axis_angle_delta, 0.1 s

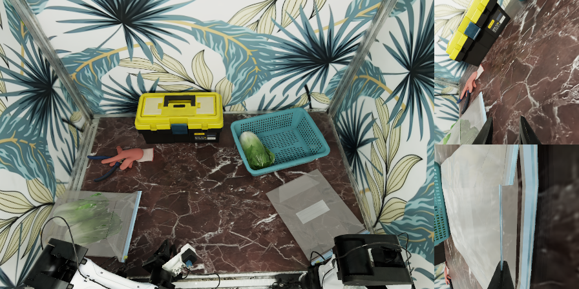R 110 -432 35, 72 14 -68, -62 -28 -73, 1. L 106 136 146, 91 -11 -40, -38 -60 -70, 27. Camera -97 2 996, 56 -2 -83, -3 -100 1

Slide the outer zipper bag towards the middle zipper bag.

right position: 0.8 0.6 4.0; rotation: 0.12 -0.18 -0.98 8.0; gripper: 0.0
left position: 0.0 0.0 0.0; rotation: 0.17 -0.94 -0.30 0.1; gripper: 2.8
